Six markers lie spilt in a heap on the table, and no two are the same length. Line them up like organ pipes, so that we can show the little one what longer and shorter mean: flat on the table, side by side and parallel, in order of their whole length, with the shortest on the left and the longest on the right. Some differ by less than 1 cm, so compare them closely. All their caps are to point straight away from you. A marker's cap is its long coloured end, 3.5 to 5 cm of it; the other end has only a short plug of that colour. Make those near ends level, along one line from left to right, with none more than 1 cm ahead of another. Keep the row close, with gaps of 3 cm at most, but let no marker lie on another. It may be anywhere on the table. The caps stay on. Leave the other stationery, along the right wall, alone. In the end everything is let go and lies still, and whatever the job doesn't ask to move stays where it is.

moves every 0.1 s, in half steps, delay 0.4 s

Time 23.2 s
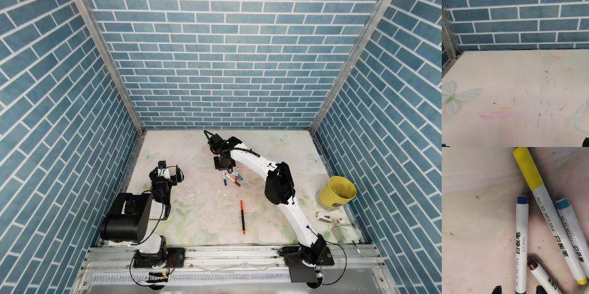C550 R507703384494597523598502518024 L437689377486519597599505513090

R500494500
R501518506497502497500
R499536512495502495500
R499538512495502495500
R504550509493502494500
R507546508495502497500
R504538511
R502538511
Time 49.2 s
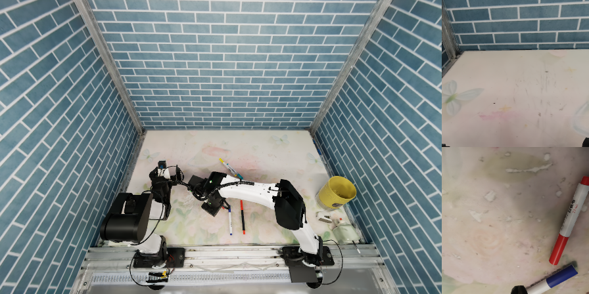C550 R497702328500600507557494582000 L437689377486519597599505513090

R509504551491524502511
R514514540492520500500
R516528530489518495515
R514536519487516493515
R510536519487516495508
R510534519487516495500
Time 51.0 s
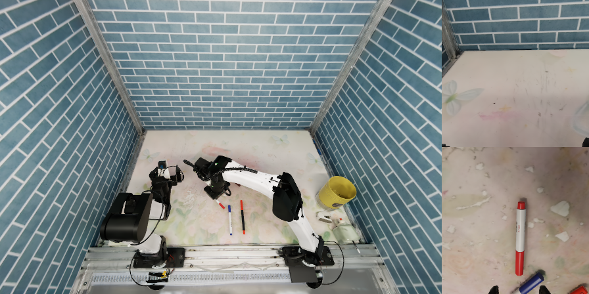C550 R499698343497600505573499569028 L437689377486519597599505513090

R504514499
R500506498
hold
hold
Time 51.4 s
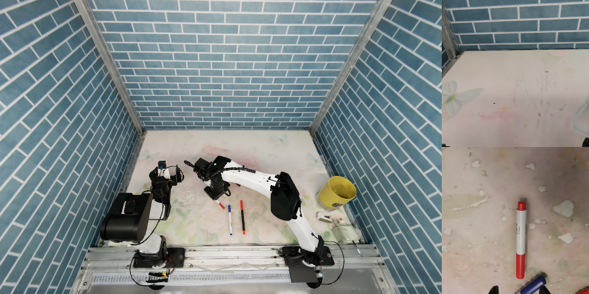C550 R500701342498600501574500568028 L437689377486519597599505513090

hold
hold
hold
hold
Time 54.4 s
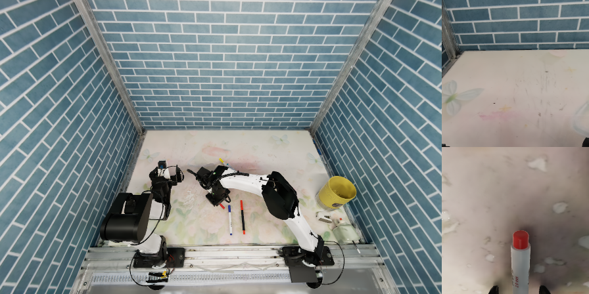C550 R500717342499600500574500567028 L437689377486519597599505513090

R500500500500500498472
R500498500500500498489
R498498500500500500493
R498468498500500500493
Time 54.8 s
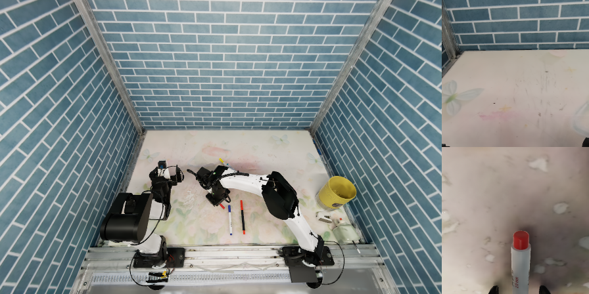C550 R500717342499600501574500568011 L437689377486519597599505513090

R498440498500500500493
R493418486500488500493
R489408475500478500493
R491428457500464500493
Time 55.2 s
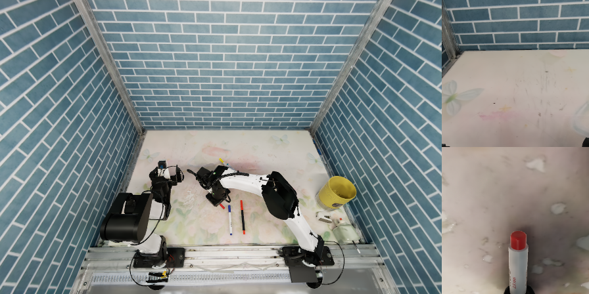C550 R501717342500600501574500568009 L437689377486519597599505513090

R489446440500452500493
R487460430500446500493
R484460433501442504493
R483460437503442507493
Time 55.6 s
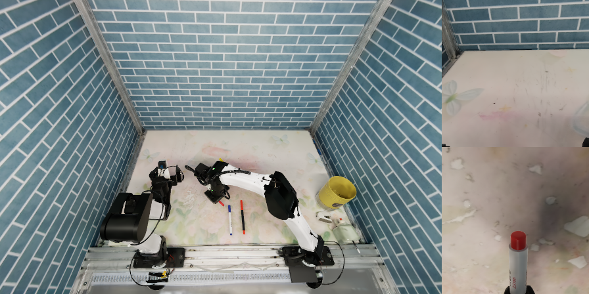C550 R499709342500600501570500571009 L437689377486519597599505513090

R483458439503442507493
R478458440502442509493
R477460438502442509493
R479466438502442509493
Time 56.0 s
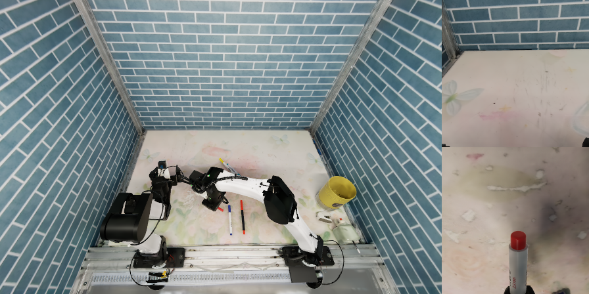C550 R497708331503600499547500588009 L437689377486519597599505513090

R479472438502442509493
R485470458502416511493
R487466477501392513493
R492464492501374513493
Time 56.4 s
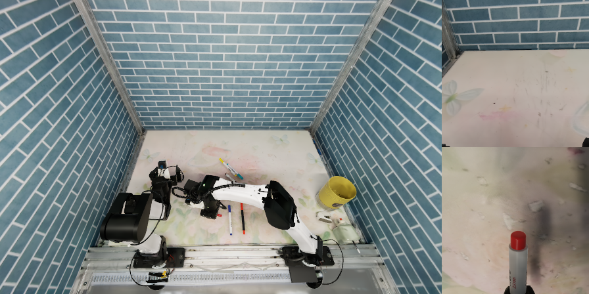C550 R494708324504600499524500597009 L437689377486519597599505513090

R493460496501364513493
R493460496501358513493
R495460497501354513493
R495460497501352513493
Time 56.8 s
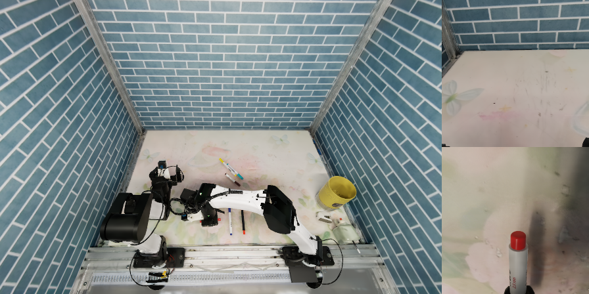C550 R492709317504600499476502597008 L437689377486519597599505513090

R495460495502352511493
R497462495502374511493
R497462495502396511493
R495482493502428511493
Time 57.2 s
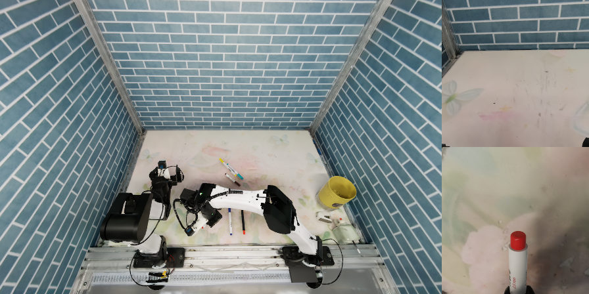C550 R492709317504600499426503567008 L437689377486519597599505513090

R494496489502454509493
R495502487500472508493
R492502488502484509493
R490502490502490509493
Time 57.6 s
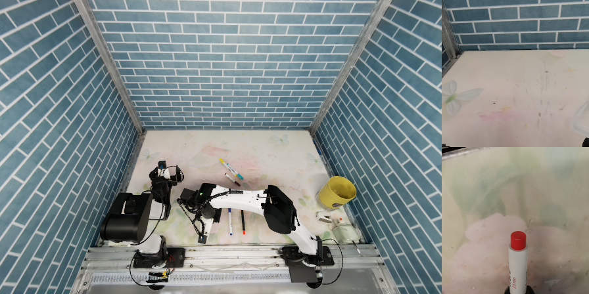C550 R492709318503600499401503511008 L437689377486519597599505513090

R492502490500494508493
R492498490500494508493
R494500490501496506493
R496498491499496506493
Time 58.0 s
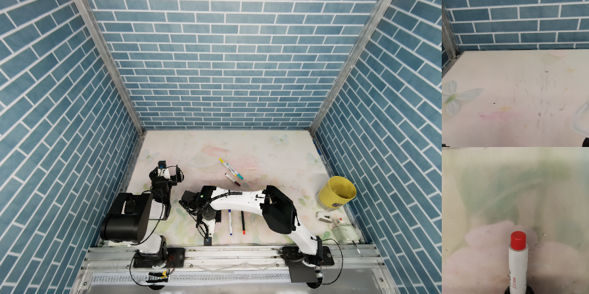C550 R493714317502600500400502501008 L437689377486519597599505513090

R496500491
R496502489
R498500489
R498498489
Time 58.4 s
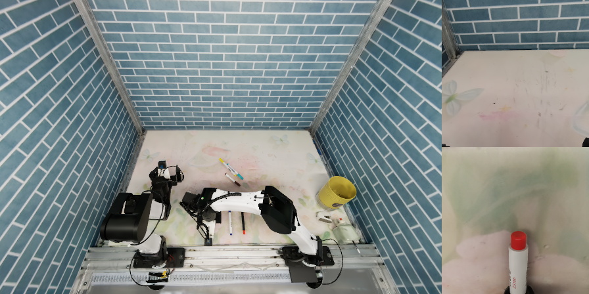C550 R492716317501600500400501500008 L437689377486519597599505513090

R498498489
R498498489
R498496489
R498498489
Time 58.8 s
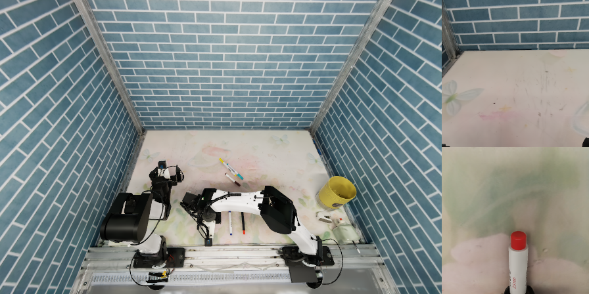C550 R492717317500600500400500499008 L437689377486519597599505513090

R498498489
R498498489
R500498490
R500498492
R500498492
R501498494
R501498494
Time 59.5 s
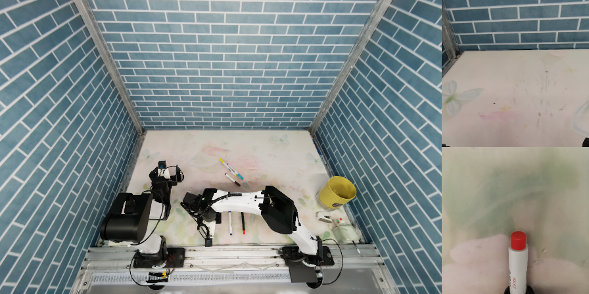C550 R492717317499600500400499499008 L437689377486519597599505513090

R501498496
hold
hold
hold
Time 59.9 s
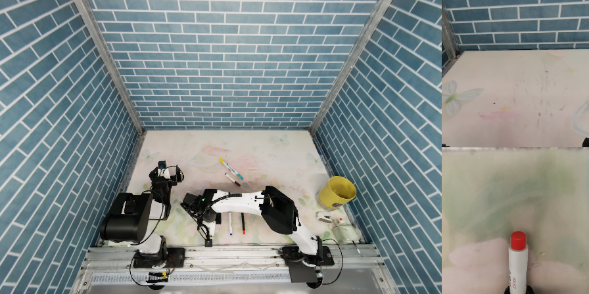C550 R491717316498600500400498498008 L437689377486519597599505513090

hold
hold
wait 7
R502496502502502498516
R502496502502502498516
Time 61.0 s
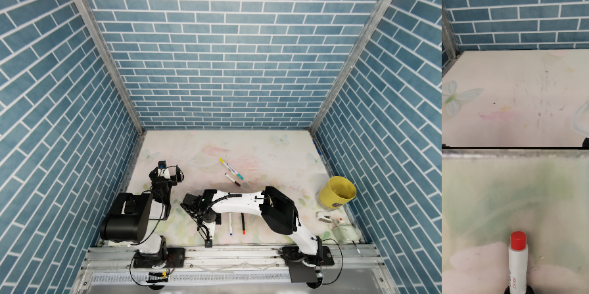C550 R491717316499600499400498498008 L437689377486519597599505513090

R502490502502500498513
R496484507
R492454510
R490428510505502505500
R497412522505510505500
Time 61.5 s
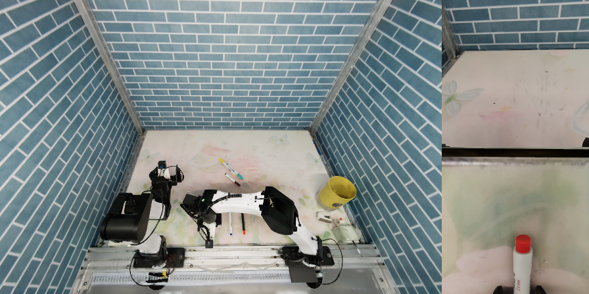C550 R492717315500600498400500498023 L437689377486519597599505513090

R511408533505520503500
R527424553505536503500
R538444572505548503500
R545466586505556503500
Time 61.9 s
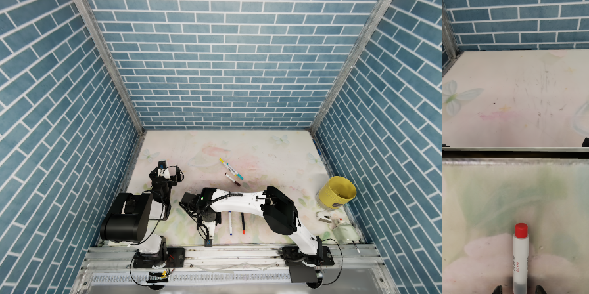C550 R491711315501600498400501498023 L437689377486519597599505513090

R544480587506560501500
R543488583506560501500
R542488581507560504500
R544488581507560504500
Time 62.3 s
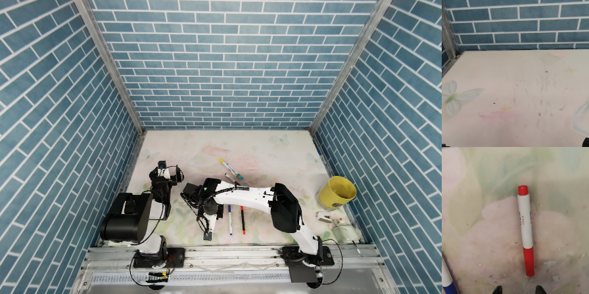C550 R495703321500600498401501512023 L437689377486519597599505513090

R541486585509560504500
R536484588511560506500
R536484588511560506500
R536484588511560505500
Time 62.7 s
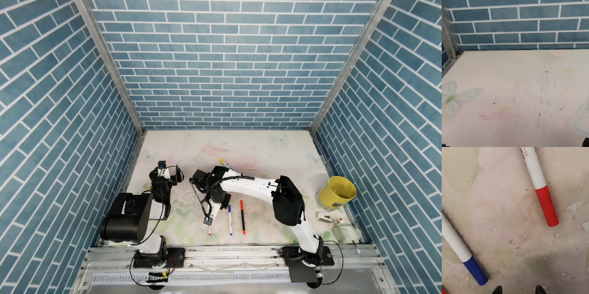C550 R502703332502600497408503540023 L437689377486519597599505513090

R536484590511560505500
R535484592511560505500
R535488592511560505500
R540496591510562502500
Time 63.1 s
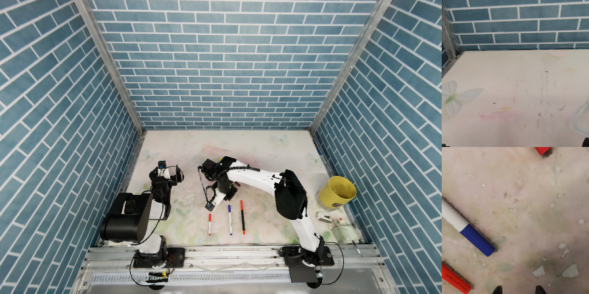C550 R510703344502600496426504567023 L437689377486519597599505513090

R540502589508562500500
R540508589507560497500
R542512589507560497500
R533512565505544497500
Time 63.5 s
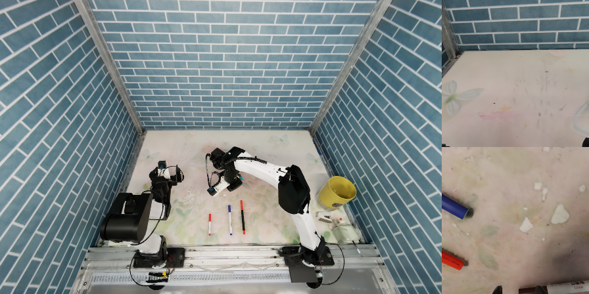C550 R515701354499600499445500584023 L437689377486519597599505513090

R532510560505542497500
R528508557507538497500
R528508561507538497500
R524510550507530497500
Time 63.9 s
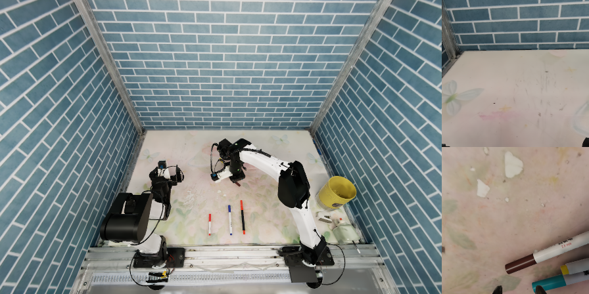C550 R521701366498600500474500597023 L437689377486519597599505513090

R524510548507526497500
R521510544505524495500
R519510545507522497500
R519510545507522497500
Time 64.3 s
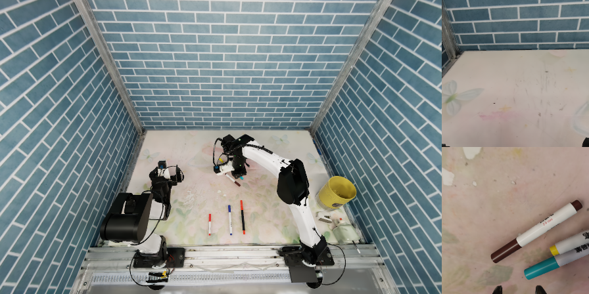C550 R524700372498600500489500599023 L437689377486519597599505513090

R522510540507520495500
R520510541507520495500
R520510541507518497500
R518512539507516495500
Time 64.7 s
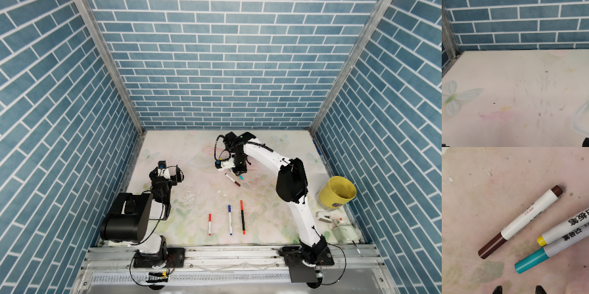C550 R525700374498600500497500600023 L437689377486519597599505513090

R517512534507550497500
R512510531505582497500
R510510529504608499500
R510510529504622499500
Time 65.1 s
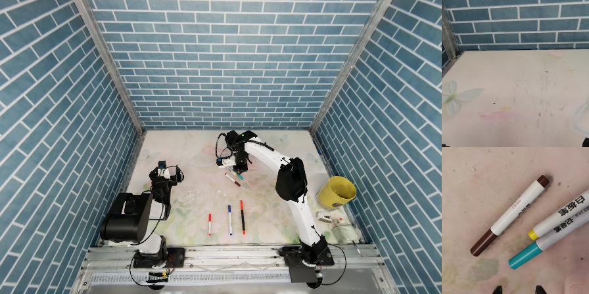C550 R527700376498600500504500600023 L437689377486519597599505513090

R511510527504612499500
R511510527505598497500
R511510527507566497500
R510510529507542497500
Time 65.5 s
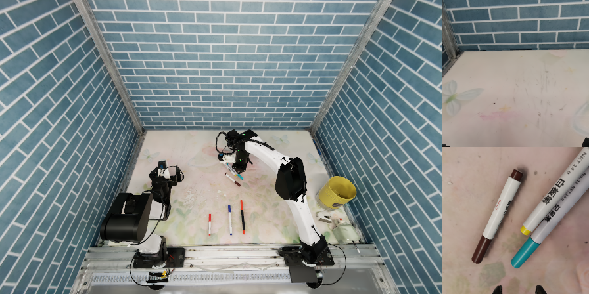C550 R527700377498600500543501590023 L437689377486519597599505513090

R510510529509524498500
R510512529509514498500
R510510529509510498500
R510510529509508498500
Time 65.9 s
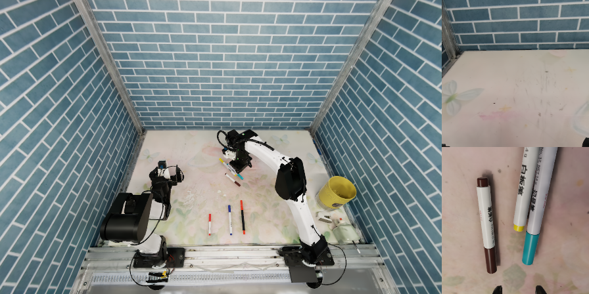C550 R527700377498600499572502569023 L437689377486519597599505513090

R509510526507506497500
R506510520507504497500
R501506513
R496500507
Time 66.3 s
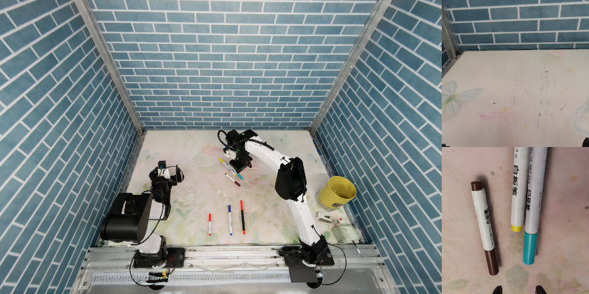C550 R528700378498600500575502566023 L437689377486519597599505513090

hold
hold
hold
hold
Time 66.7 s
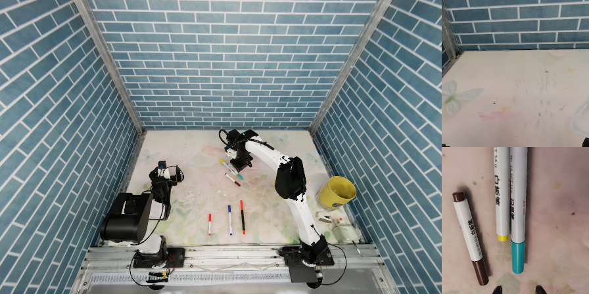C550 R529702381499600503577499564023 L437689377486519597599505513090

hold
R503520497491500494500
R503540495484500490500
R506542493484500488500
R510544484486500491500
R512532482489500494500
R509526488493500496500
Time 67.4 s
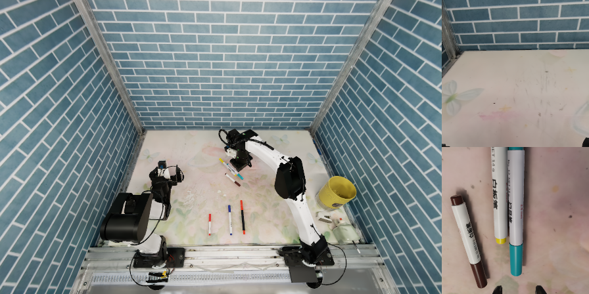C550 R528704382500600502577499564023 L437689377486519597599505513090

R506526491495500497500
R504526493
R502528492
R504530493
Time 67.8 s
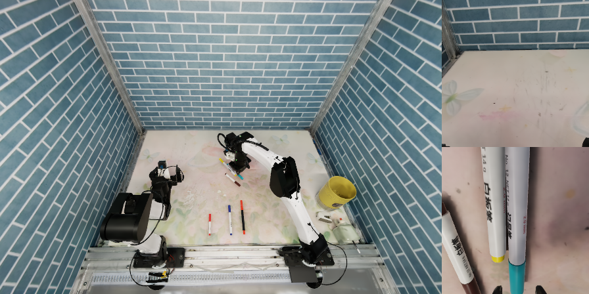C550 R529710381504600496577499564023 L437689377486519597599505513090

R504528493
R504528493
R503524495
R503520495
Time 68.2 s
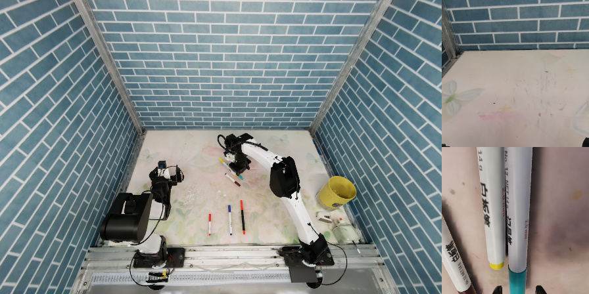C550 R529712380504600496577499564023 L437689377486519597599505513090

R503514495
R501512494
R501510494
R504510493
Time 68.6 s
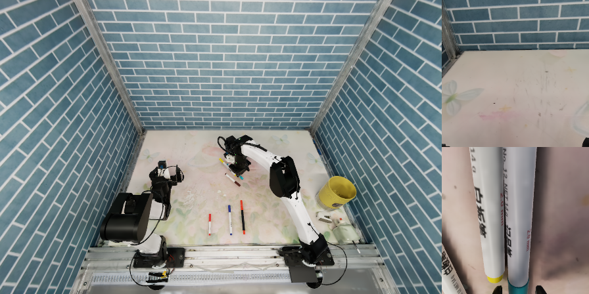C550 R529715380505600495577499564023 L437689377486519597599505513090

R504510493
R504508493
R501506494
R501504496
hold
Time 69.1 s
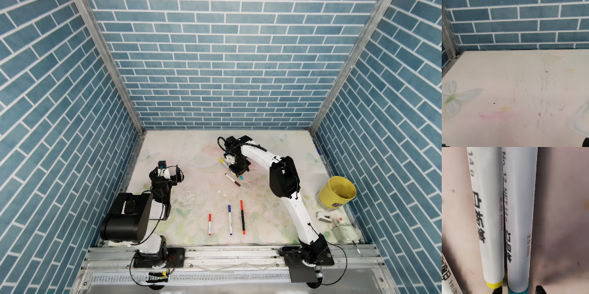C550 R529716380505600495577499564023 L437689377486519597599505513090

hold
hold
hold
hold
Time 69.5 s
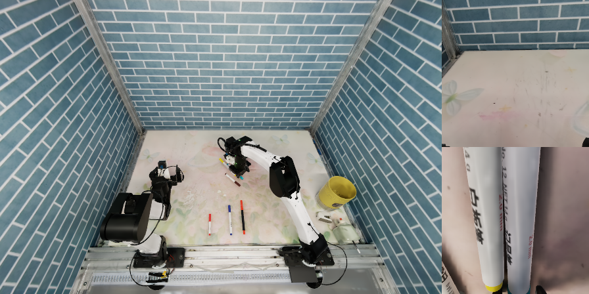C550 R530716380505600495577499564023 L437689377486519597599505513090

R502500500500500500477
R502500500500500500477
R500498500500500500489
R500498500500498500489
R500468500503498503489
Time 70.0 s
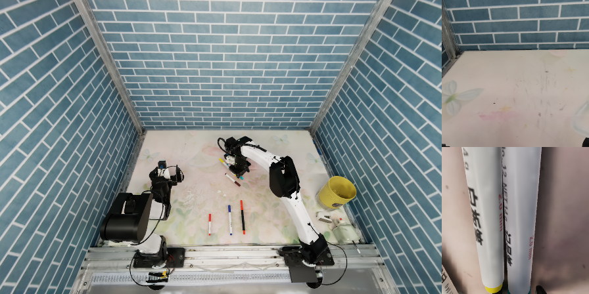C550 R530716379505600494577499564012 L437689377486519597599505513090

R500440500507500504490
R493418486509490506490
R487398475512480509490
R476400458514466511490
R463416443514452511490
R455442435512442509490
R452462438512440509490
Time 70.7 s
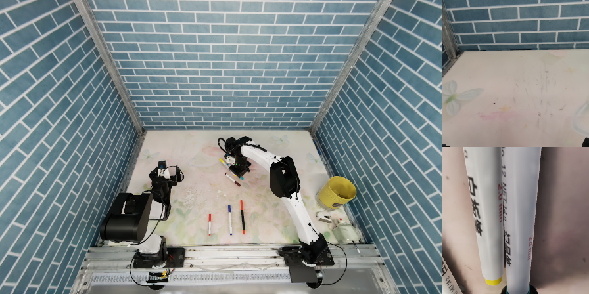C550 R530715378506600494577499564012 L437689377486519597599505513090

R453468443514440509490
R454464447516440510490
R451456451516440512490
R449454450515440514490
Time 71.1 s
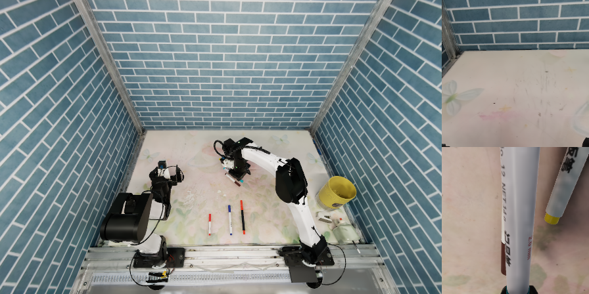C550 R526707366505600496559500581012 L437689377486519597599505513090

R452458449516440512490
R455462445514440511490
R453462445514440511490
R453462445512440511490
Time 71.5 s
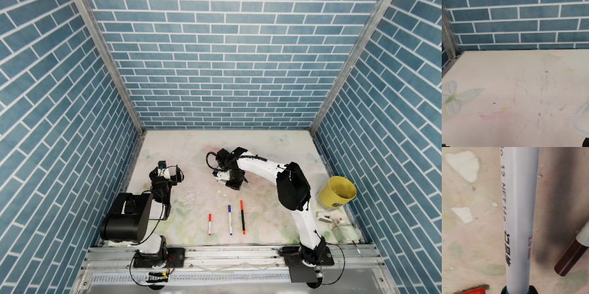C550 R521708356506600498537500593013 L437689377486519597599505513090

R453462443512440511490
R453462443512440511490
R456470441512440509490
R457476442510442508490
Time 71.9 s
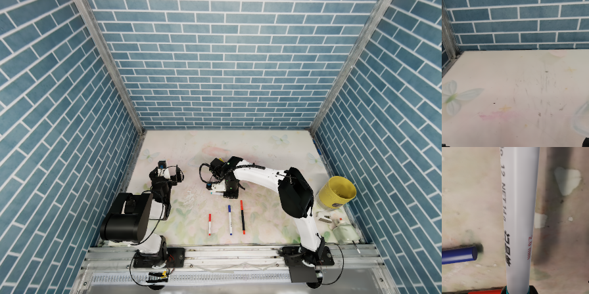C550 R516707345506600501509498600013 L437689377486519597599505513090

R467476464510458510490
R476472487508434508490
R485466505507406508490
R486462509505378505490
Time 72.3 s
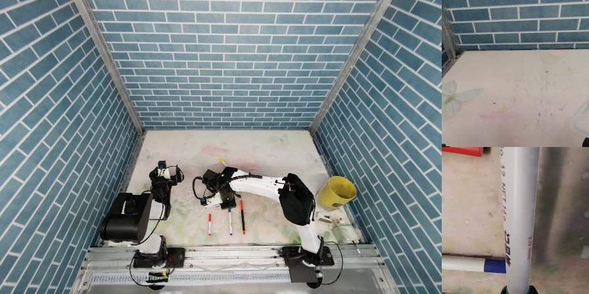C550 R510708333505600505477497597013 L437689377486519597599505513090

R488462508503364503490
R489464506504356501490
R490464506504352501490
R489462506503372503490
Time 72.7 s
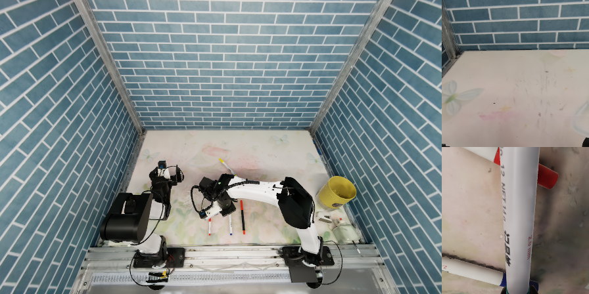C550 R508709330505600506449497586013 L437689377486519597599505513090

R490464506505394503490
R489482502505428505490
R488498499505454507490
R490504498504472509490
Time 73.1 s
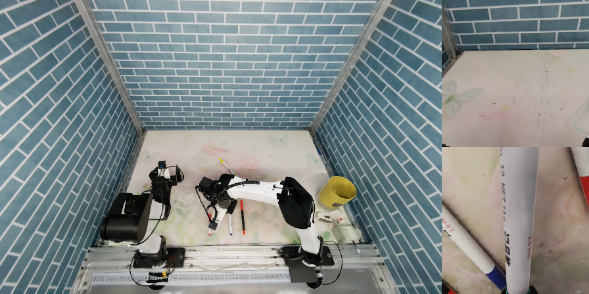C550 R508709330504600506407502538013 L437689377486519597599505513090

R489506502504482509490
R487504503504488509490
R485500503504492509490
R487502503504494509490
